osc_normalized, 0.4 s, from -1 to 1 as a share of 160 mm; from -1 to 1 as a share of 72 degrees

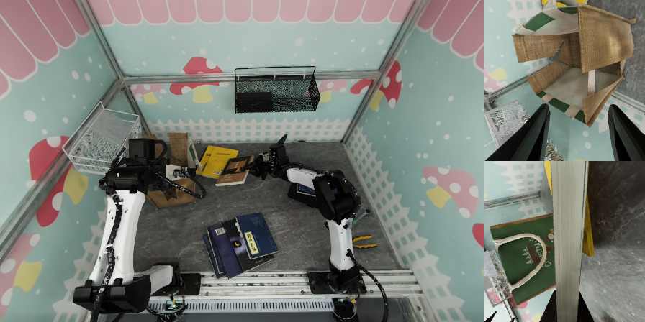R 462 23 120, 27 87 -42, -31 -34 -89, 14. L 299 311 308, 62 2 -78, -78 -7 -62, 56. Camera -129 47 890, 64 0 -77, -1 -100 0

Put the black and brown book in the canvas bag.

[-0.353, -0.165, 0.383, 0.086, 0.046, -0.001, 1.00, -0.259, -0.585, 0.086, -0.039, -0.161, -0.068, -0.21]
